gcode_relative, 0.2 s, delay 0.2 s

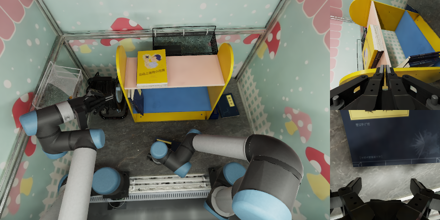R 106 55 43, 1 0 -100, -33 -94 0, 85. L 308 266 453, 57 -75 -34, -32 18 -93, 4. Camera -103 46 1075, 48 -3 -88, -4 -100 1

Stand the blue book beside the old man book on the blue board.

T1 G91 G1 X7.4 Y-4.3 Z-8.4 A0.1 B-0.1 C0.9 S85.0
